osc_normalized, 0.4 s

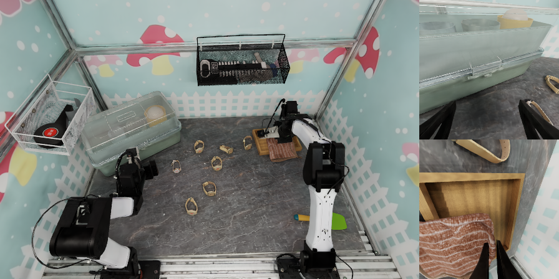R 560 -302 57, 46 4 -89, 89 8 46, 9. L 395 316 101, 94 11 -33, 14 -99 5, 90. Camera -124 22 872, 63 0 -77, -1 -100 -1

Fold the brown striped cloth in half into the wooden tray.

[0.112, -0.004, -0.029, 0.008, -0.068, -0.010, 1.00, 0.000, 0.000, 0.000, 0.000, 0.000, 0.000, -1.00]
